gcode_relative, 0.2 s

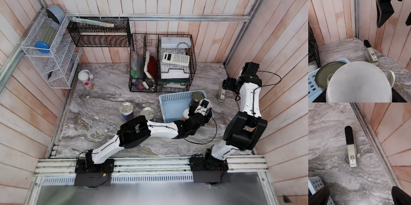R 363 -470 198, 50 -25 -83, -43 -90 1, 86. L 279 -293 147, 82 -55 -14, -56 -83 0, 67. Camera -189 0 948, 53 -2 -85, -2 -100 1

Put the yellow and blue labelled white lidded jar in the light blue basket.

T1 G91 G1 X0.0 Y0.0 Z0.0 A0.0 B0.0 C0.0 S86.6
T2 G91 G1 X-0.2 Y0.5 Z0.0 A0.4 B0.1 C0.0 S50.6
